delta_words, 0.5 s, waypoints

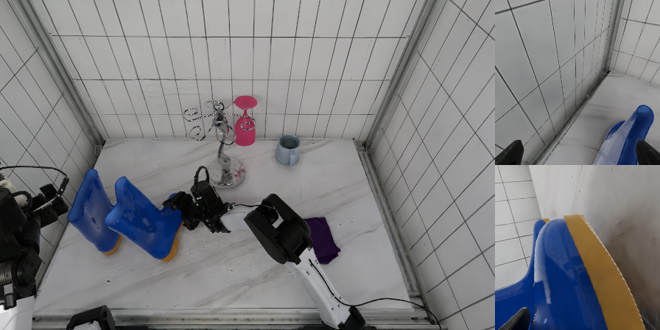R -251 840 514, -86 44 26, 40 90 -20, 75. L -475 513 342, -54 34 77, 82 0 57, 92. Camera 886, 0 76 65, 100 0 0

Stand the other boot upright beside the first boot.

R left 10 down 4 away 1 tipaway 1 tipleft 3 close 41 L tipaway 0 open 1
